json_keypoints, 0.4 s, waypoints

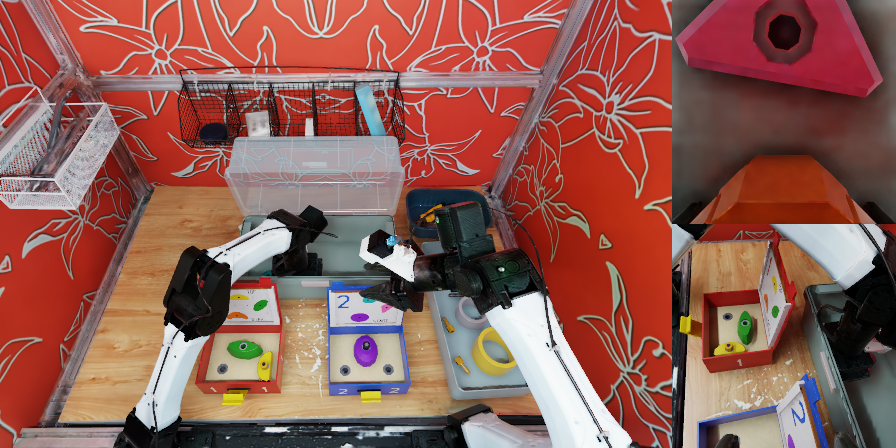R 209 -110 321, 22 82 -53, 97 -20 10, 45. L 391 50 24, 7 1 -100, 0 -100 -1, 81. Camera -132 -56 877, 64 1 -76, 0 -100 -1
{"right": {"points": [182.2, -208.8, 384.5, 177.5, -103.8, 318.2, 240.4, -116.8, 324.7]}, "left": {"points": [382.8, 47.9, 143.3, 391.1, -1.0, 22.9, 391.6, 100.1, 24.4]}}

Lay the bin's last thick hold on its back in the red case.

{"right": {"points": [178.5, -212.4, 380.8, 158.2, -92.6, 351.8, 227.1, -101.7, 349.4]}, "left": {"points": [383.8, 49.3, 151.9, 393.9, 5.0, 32.6, 394.2, 92.5, 32.2]}}
